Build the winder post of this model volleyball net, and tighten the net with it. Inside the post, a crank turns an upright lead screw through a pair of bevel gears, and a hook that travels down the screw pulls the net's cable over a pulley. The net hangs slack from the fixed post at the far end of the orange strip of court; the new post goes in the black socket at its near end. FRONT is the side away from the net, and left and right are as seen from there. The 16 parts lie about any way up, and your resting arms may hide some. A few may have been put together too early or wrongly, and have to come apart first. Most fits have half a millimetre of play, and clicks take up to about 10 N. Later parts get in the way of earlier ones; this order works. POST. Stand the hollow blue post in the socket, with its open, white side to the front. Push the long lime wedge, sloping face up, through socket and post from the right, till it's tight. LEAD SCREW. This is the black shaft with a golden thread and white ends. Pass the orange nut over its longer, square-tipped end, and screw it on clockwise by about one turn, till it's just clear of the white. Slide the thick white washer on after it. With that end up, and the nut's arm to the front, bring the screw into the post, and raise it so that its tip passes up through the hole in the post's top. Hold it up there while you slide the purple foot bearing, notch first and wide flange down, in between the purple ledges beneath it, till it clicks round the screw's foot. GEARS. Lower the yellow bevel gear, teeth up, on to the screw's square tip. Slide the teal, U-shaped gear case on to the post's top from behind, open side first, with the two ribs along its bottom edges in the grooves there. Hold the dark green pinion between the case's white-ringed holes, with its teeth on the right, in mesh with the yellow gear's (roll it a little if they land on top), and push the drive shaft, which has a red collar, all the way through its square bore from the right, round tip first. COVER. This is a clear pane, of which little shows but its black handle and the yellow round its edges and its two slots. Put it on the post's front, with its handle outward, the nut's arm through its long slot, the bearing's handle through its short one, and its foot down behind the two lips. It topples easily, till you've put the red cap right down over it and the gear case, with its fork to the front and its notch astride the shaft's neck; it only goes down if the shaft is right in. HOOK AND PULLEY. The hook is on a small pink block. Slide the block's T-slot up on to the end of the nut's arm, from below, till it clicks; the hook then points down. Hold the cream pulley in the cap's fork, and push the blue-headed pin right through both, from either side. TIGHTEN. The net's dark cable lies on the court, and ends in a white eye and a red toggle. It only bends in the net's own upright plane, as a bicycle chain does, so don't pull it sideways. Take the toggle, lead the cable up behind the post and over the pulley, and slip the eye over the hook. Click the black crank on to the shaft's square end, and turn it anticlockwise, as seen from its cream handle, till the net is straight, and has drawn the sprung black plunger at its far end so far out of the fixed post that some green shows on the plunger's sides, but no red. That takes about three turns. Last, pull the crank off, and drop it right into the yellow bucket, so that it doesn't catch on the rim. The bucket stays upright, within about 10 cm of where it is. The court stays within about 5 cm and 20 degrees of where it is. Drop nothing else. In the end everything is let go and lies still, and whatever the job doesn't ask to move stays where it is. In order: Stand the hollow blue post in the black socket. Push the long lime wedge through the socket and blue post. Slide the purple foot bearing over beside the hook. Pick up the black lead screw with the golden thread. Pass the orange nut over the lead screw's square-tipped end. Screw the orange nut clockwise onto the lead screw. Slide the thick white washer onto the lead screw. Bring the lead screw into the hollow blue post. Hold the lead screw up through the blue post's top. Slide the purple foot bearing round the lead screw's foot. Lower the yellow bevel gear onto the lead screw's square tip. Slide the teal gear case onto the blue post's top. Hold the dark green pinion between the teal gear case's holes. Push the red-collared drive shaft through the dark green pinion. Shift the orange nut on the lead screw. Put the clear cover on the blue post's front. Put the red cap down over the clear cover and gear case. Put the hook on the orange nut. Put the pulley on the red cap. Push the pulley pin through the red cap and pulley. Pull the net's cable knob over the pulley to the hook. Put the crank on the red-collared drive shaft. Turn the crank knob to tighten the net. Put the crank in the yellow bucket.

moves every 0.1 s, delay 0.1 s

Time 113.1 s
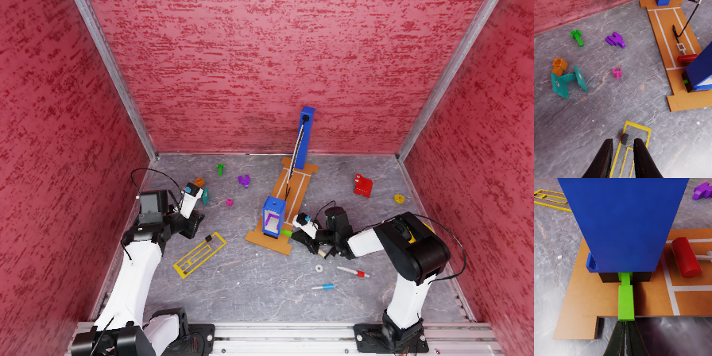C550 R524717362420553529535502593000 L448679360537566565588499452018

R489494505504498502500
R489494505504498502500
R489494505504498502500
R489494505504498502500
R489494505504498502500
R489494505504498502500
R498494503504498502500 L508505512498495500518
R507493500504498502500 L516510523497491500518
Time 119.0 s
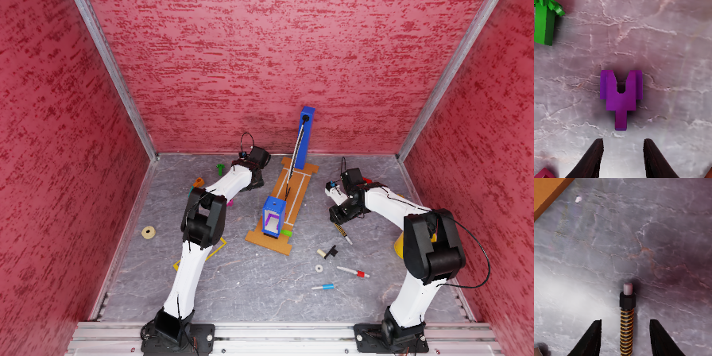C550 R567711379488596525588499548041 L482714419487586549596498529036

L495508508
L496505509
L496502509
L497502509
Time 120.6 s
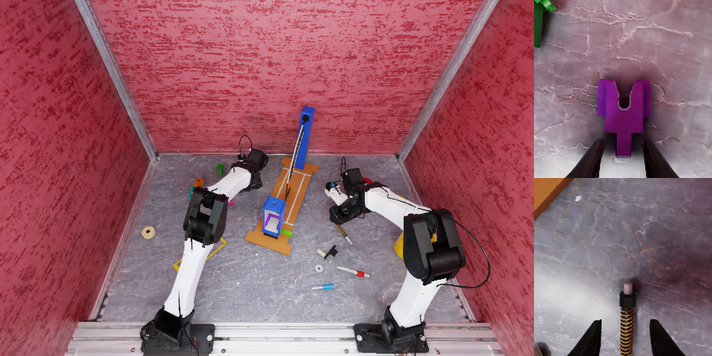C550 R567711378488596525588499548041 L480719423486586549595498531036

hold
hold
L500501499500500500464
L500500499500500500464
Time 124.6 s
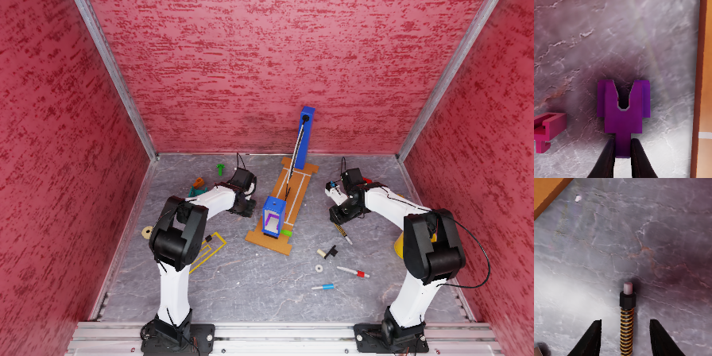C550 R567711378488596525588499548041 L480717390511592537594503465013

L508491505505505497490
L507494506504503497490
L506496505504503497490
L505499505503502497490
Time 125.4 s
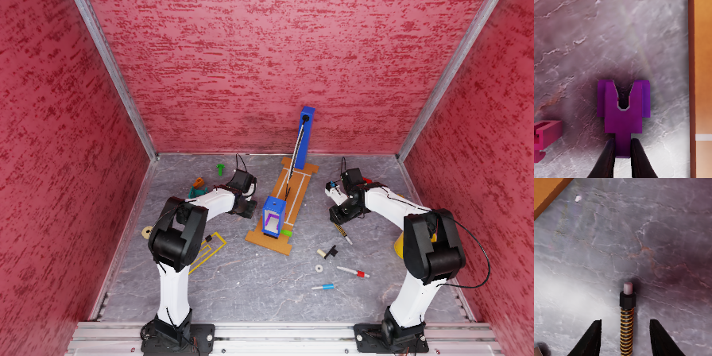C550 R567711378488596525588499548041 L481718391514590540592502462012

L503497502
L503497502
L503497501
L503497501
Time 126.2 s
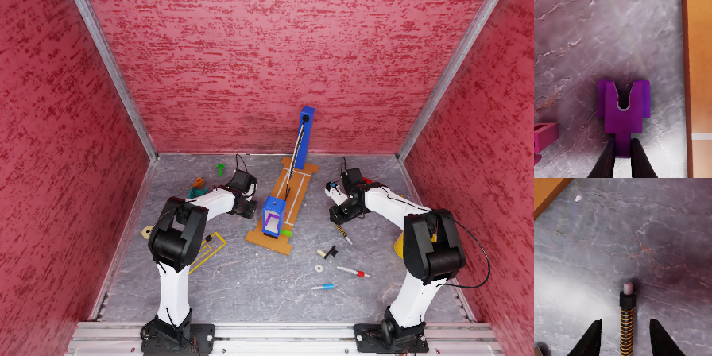C550 R567711378488596525588499548041 L482718390516590540592501460012

L500497502
L500497502
L500499502
L500501502500500499490
L500502502
L501503502500502498490
L500504502
L500503502
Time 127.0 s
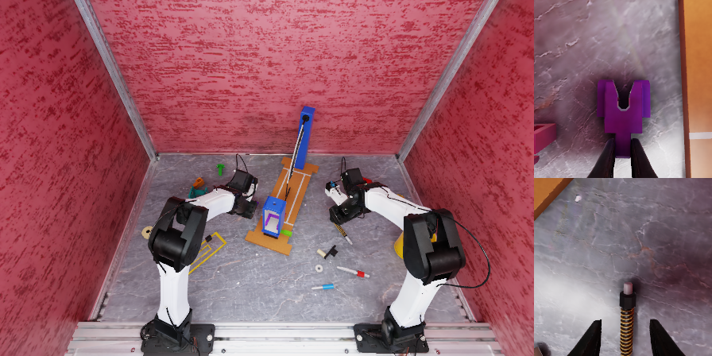C550 R567711378488596525588499548041 L483718390518590539591500459012

L498503503
L498503503
L498503503
L498503502
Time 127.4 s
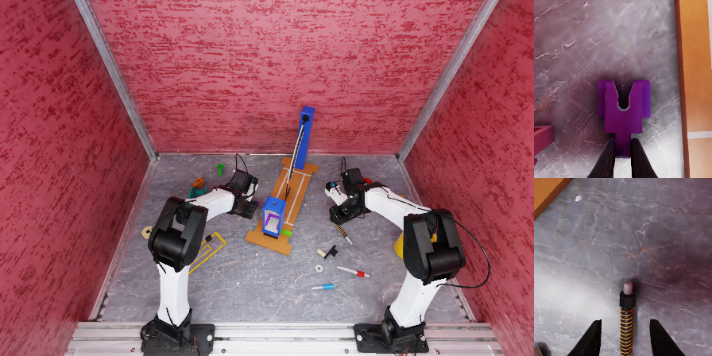C550 R567711378488596525588499548041 L483718390518590539591500458012

L499503501
L500504500
L499504499
L499503499
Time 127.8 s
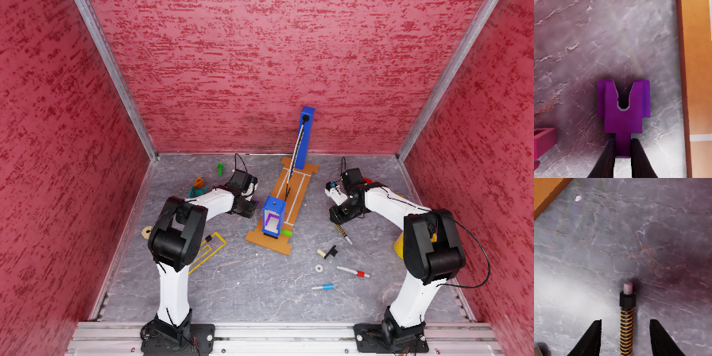C550 R567711378488596525588499548041 L482718391519590540591500458012

L499502499
L499502499
L499502499
L499502499
L499502499
L499502499
L499502499
L499502499
L499502499
L500502499
L500500500500500501514
L500499500500500500512
L500499500500500500510
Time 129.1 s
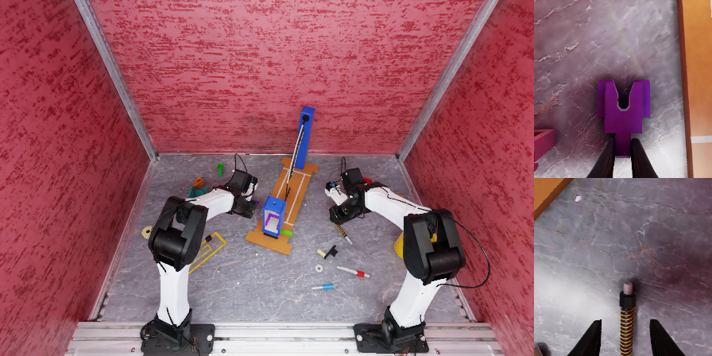C550 R567711379488596525588499548041 L482719391519590540591499458018

L501496501
L499489499
L498483496
L496473492
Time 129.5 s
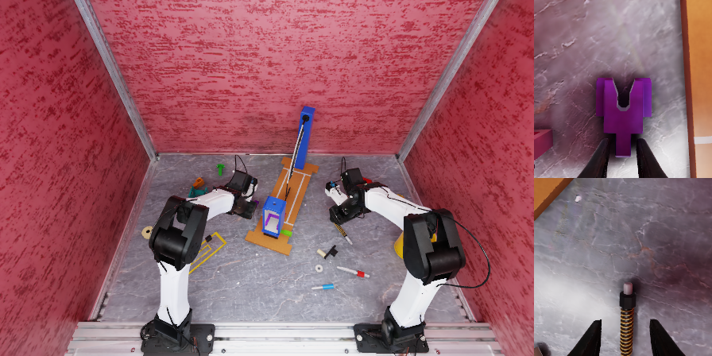C550 R567711379488596525588499548041 L482720391518590539591499458023

L495464489
L497463492503500499500
L499467497504500498500
L500478499503500499500
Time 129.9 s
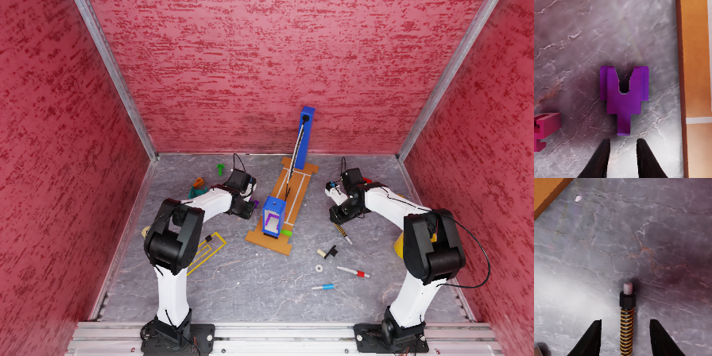C550 R567711379488596525588499548041 L481715388518591538591499458023

L500484499
L500484500503500499500
L501483501504500499500
L501484502504500499500
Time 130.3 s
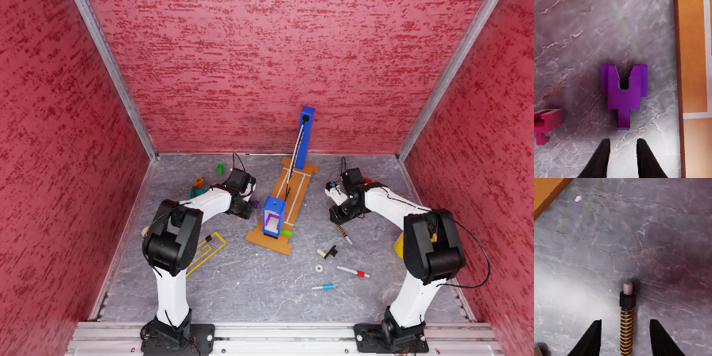C550 R567711379488596525588499548041 L481714387518591537591499458023

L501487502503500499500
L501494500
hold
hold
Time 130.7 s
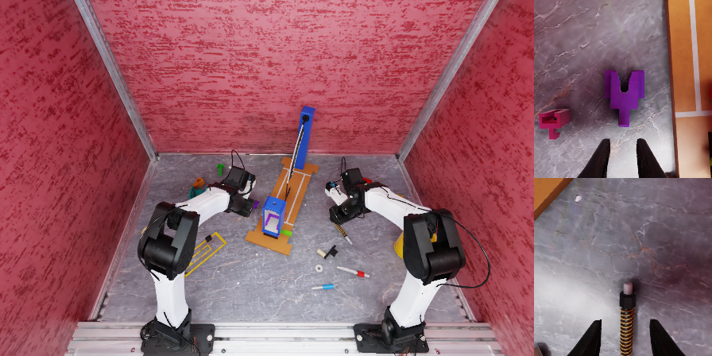C550 R567711379488596525588499548041 L481710388519590540591499458023

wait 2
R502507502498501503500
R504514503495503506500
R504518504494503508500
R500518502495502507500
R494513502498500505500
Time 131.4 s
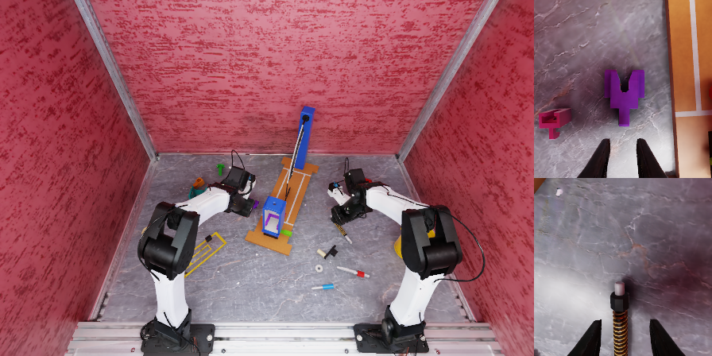C550 R570716379485597520590505544041 L481710388519590540591499458023

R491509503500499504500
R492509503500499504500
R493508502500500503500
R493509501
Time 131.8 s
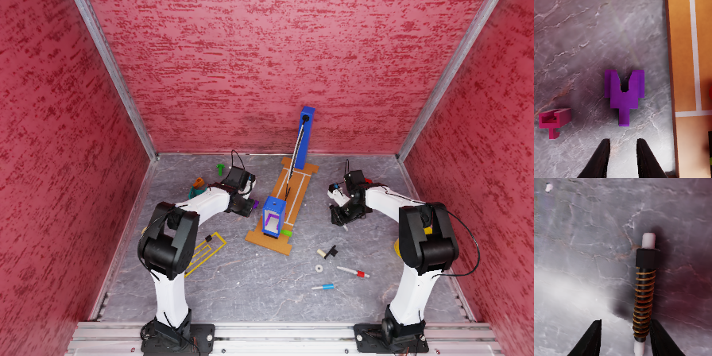C550 R569718380483597520589506544041 L481710388519590540591499458023

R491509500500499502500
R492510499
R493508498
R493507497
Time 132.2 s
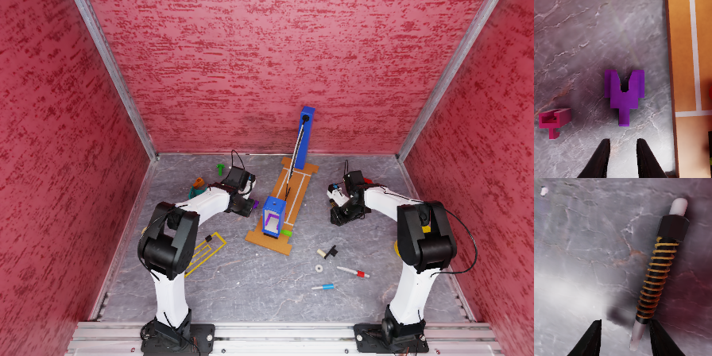C550 R569719381483596520590506544041 L481710388519590540591499458023

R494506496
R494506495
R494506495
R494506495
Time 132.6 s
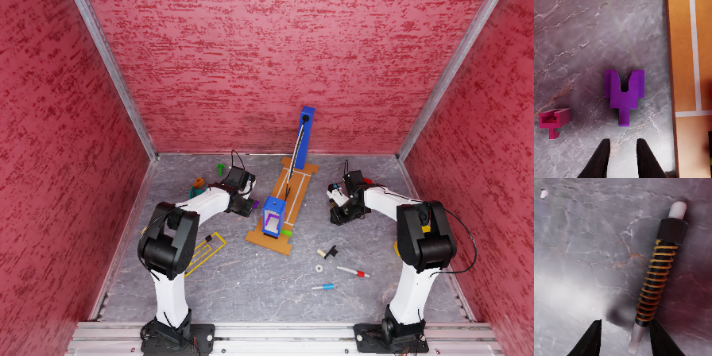C550 R569719382483596521590506544041 L481710388519590540591499458023

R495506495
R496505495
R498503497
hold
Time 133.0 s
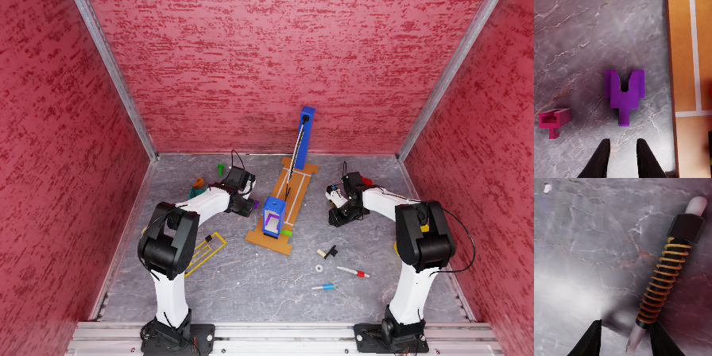C550 R567721380482596519589508545041 L481710388519590540591499458023

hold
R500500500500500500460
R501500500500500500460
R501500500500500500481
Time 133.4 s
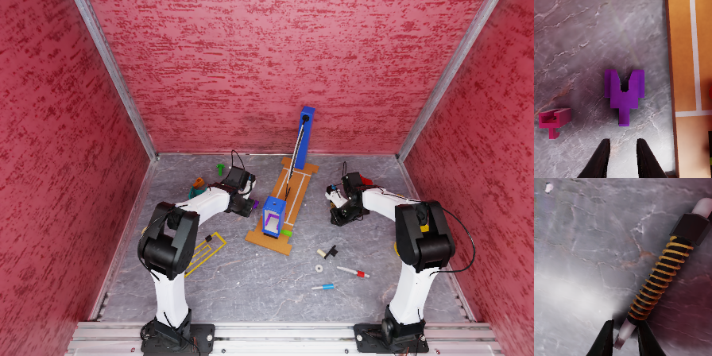C550 R567721380481596520589508545014 L481710388519590540591499458023

R501500500500500500492
R501500500500500500492
R501500500500500500492
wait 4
R500500500500500500536
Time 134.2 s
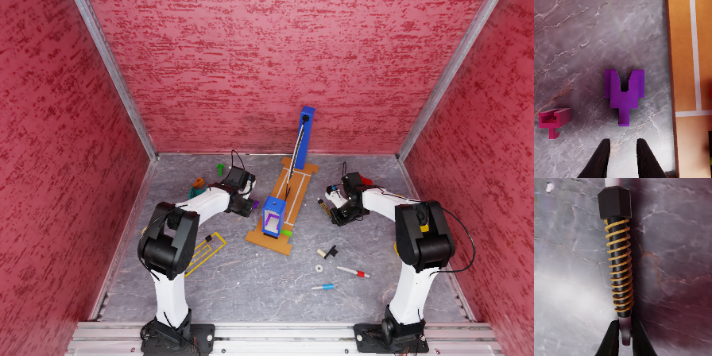C550 R567721380481596519589508545009 L481710388519590540591499458023

R500500500500500500536
R500500500500500500526
hold
hold
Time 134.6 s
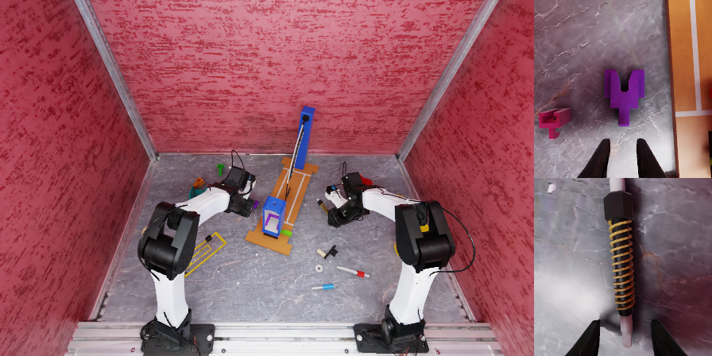C550 R567721380481596519589509545043 L481710388519590540591499458023

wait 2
R503490498
R505481496
R506471494
R507462493
R506464497
R504470502503499500500
R502479502503499500500
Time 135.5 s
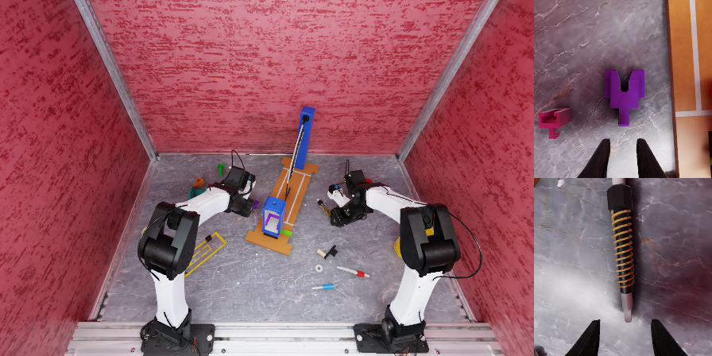C550 R568716378482597517589509544044 L481710388519590540591499458023

R501484502
R501484503503499500500
R501484503503499500500
R501485504503499500500
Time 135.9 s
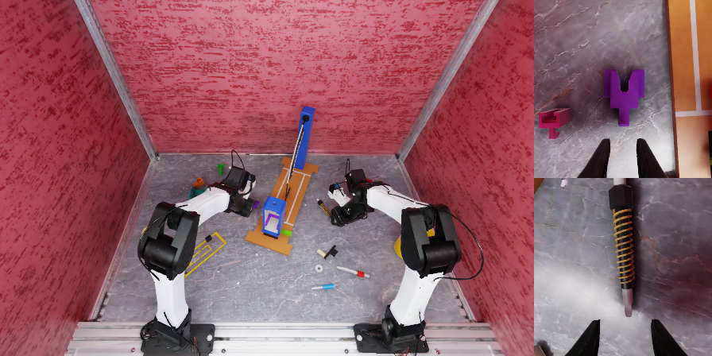C550 R568715377482597517589509544044 L481710388519590540591499458023

R501487504503499500500
R501493503
hold
R500502499
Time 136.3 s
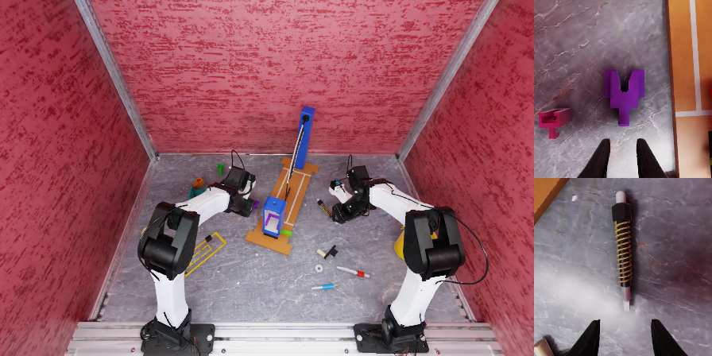C550 R568711379481596520589508545044 L481710388519590540591499458023

R500502500
hold
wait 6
R492501510498500495486 L488497508500502500524
R484501520497500489486 L477495514501504500524
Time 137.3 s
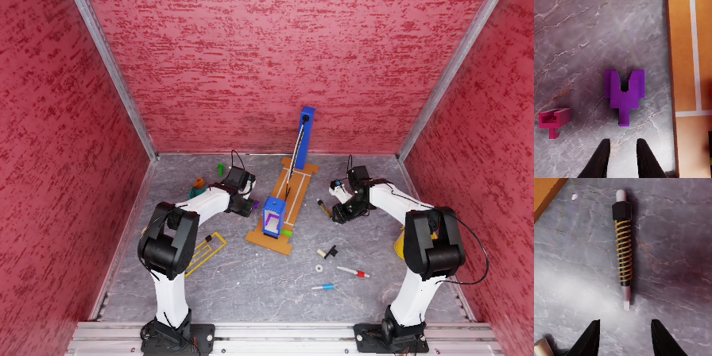C550 R569711379482596519589508545041 L481710388519590540591500458028

R481502527496501485492 L466492521501506500514
R479507522494501483500 L462489525501507500500
R487511513492503483500 L468489525501509499500
R492511512492504481500 L471494522500511499500
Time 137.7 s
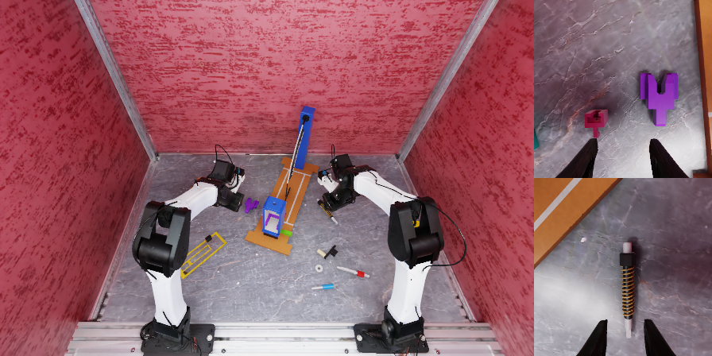C550 R559708391493598520587496548031 L468706396519588543590501457046

R493510513493504480500 L470500518498511500500
R492509512493503481500 L471501516497511500500
R494510508494502482500 L470499518497511500500
R497510504494502483500 L470498518498511499500
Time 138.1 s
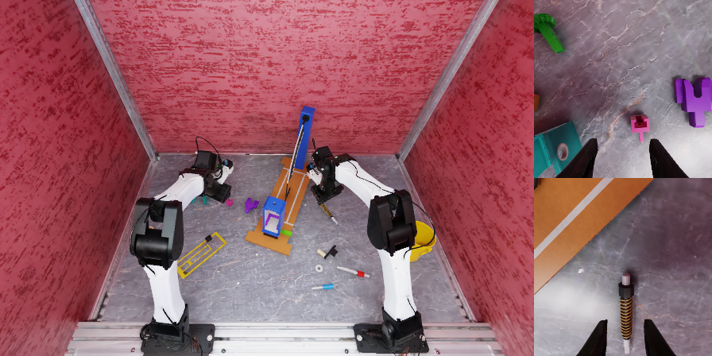C550 R555708398506598519586485548031 L458704402521588543588502452046

R500510502494503484500 L471499517498511499500
R503510497495503488500 L470500515497510499500
R506511492495503491500 L469501516497510498500
R508511488494502493500 L471501515497510498500
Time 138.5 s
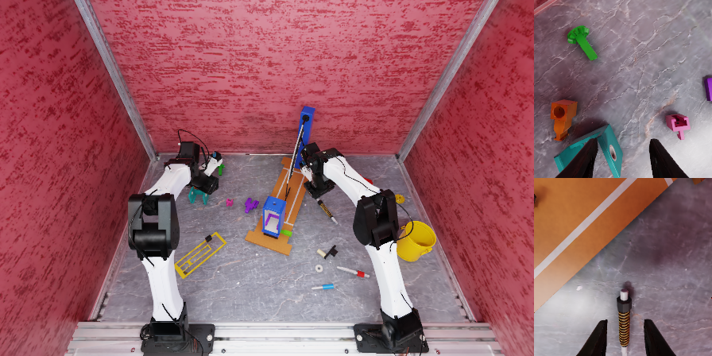C550 R552708402516597519585477548031 L446701409524587543585503447046

R506511491496502495500 L470502514496510498500
R504511493496502496500 L470503513496510498500
R503511495497502496500 L472504512496509497500
R502510495497502497500 L478511510495509497500
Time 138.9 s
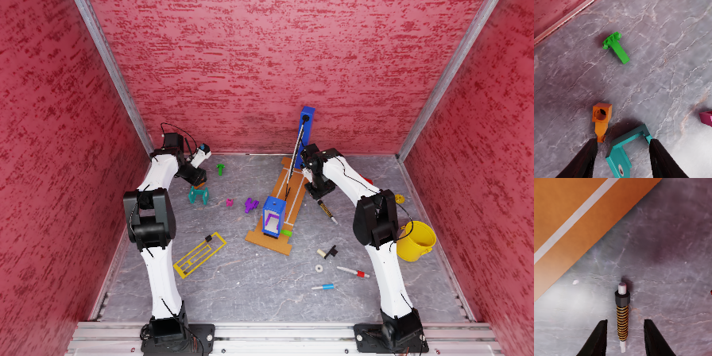C550 R553708401519597517584475548031 L434699417525587543581505442046

R501508496498501498500 L486516508495508497500
R500504498 L493520506495507497500
L497520504495506496500
L497516503496505496500
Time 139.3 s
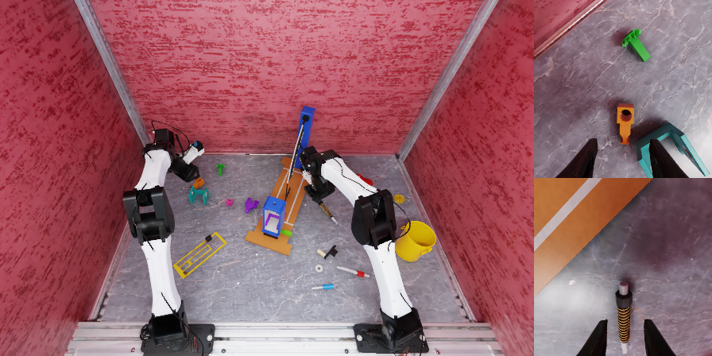C550 R554710400521597514584474547030 L428700422527587541578505438046

L499514502497504496500
L503514500497503497500
L506515500496502497500
L508516501497502497500
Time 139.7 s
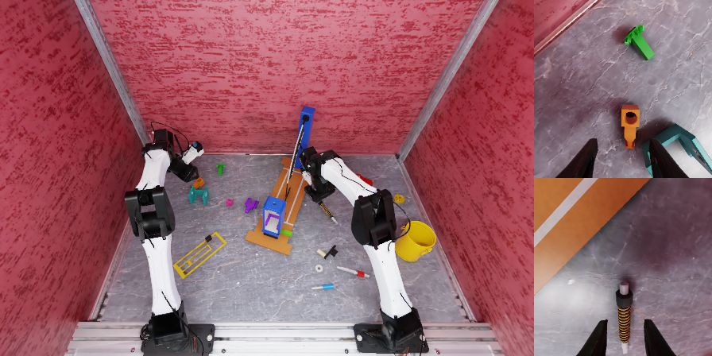C550 R554711399522597514584474547030 L426702423528587540577504437046

R499498501 L508517502497502497500
R499498501 L507516501497502497500
R499498501 L506515501497502497500
R499498501 L506513501498502497500
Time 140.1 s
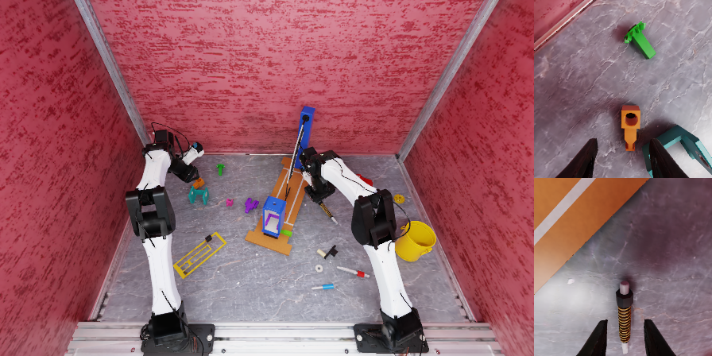C550 R554711399522597513584475547030 L426704423528588539577503436046

R499498502 L506510501498502497500
R499497502 L506508501499502497500
R499498501 L506508501499502497500
R499498501 L506507501499501497500
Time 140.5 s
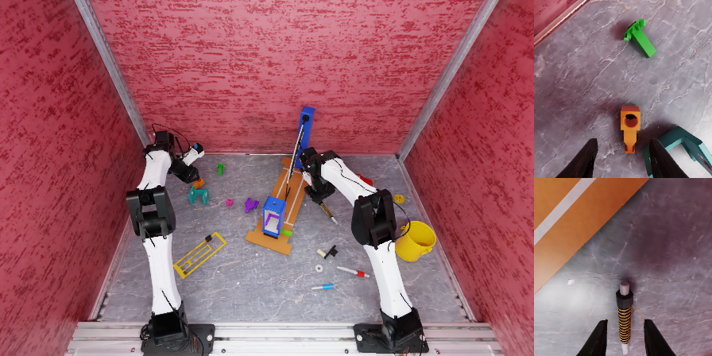C550 R554711399522597514584474547030 L427705423529588538577502436046

R499498501 L504506501
R499498501 L503502501
R499498500
R499498500 L500498501
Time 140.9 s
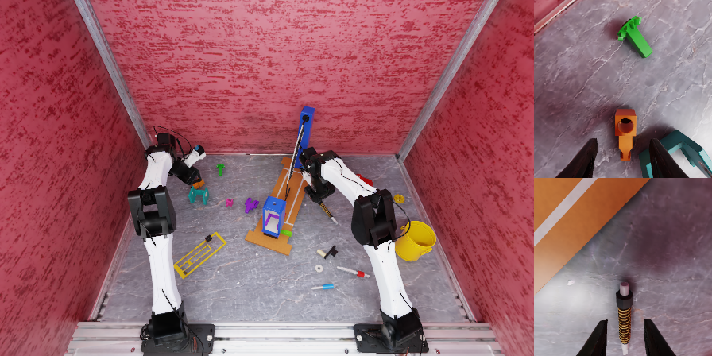C550 R554711399521597514584474547030 L428708423531588537576500436046

R500498500 L499498501
R500498500 L499498501
R500498501
R500498500
R500498500
hold
R503505502498500504511
R505511503496500507511
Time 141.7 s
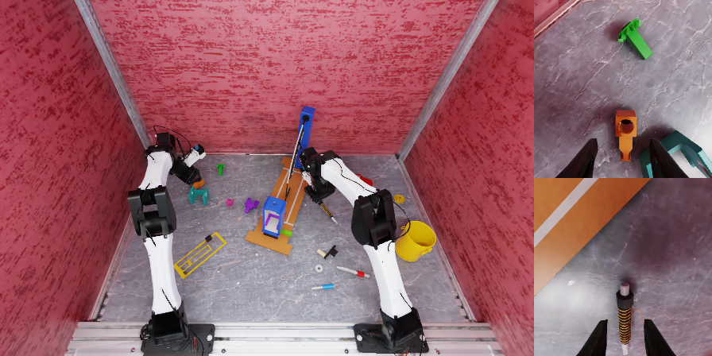C550 R554711399521597514584475547035 L428707424532587537576500435046

R506516503494500509507
R506515502495499507500
R505518501495499505500
R501520500496499503500
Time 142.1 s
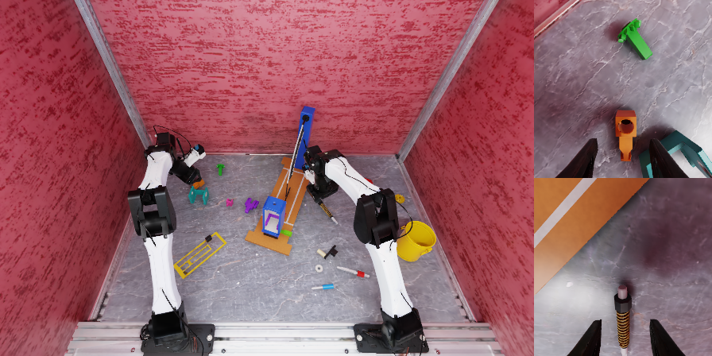C550 R555712401514598512586481547041 L428707424532587537576500435046

R501523499496499502500
R501525498496499501500
R501523498495499501500
R502523498496499501500
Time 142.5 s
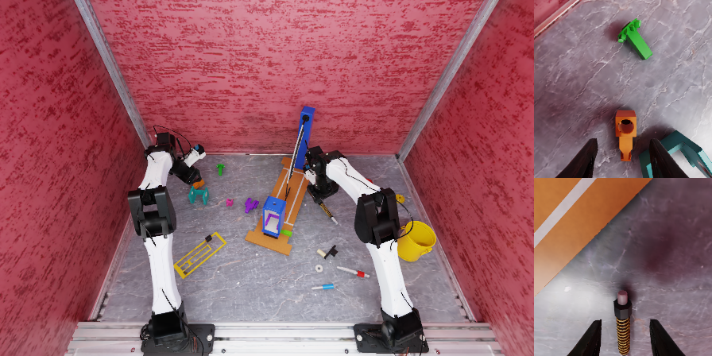C550 R555714401513598512586483547041 L428707424532587537576500435046

R502524499496499500500
R503524499496499500500
R503522498496499500500
R504521497495499500500
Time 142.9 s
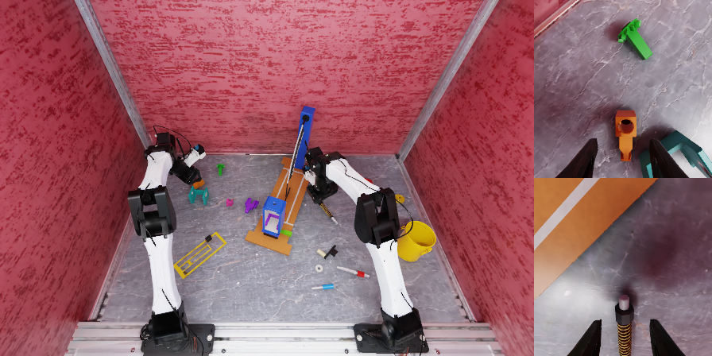C550 R555715402512598513586483548041 L428707424532587537576500435046

R504520496495499500500
R504519497495500500500
R504519497495500499500
R504517497496500499500
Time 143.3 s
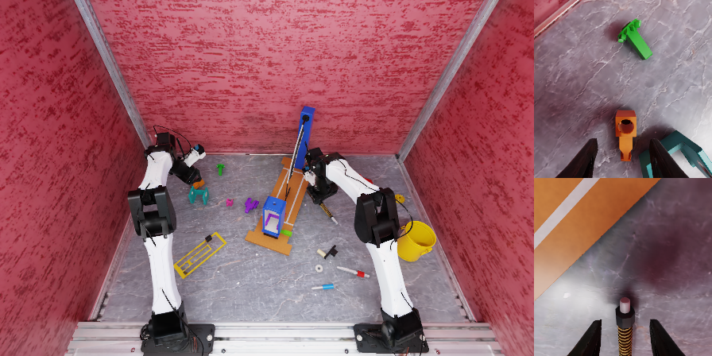C550 R555717401512599511586484548041 L428707424532587537576500435046

R502511498
R500502499
hold
hold
